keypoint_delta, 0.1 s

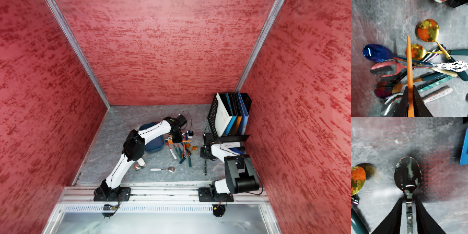R 226 886 376, 3 98 21, 99 0 -14, 25. L 40 844 469, 27 96 1, 5 0 -100, 7. Camera 901, 1 77 64, 100 -1 0

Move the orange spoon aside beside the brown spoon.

R500500500500500500500500500 L484446475502501508502500495
